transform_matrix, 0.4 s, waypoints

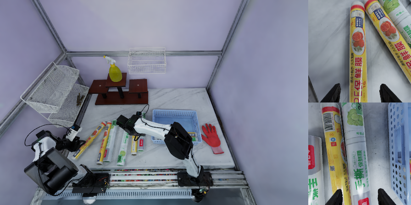R 272 26 104, 41 -10 -91, -11 -99 6, 47. L 211 403 99, 51 -30 -81, -48 -88 2, 55. Camera -119 -71 884, 63 0 -78, -1 -100 -1
right matrix: 0.907 -0.107 0.408 0.272 -0.074 -0.993 -0.097 0.026 0.415 0.058 -0.908 0.104; gripper: 0.047
left matrix: 0.713 -0.482 0.510 0.211 -0.377 -0.876 -0.300 0.403 0.591 0.022 -0.806 0.099; gripper: 0.055

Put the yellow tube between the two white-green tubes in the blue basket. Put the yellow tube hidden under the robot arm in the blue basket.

right matrix: 0.874 -0.008 0.487 0.292 -0.002 -1.000 -0.012 0.064 0.487 0.010 -0.874 0.105
left matrix: 0.713 -0.482 0.509 0.211 -0.377 -0.876 -0.301 0.403 0.591 0.023 -0.806 0.099; gripper: 0.054
